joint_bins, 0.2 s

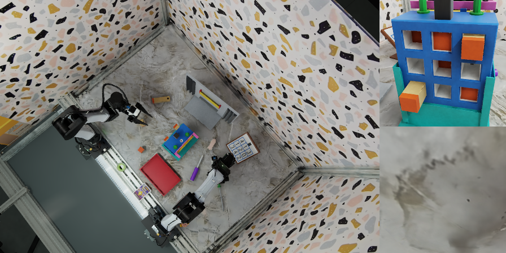R joints 5 124 90 -68 18 -52, 365 -324 30, -13 -32 -94, 86 -51 6, 11. L joints 1 86 21 56 71 7, 288 152 173, 35 -94 -4, -94 -35 0, 43. Camera 289 -169 1508, 10 12 -99, 76 -65 0

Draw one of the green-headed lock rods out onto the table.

128 128 127 129 128 128 0 128 128 128 128 128 128 120
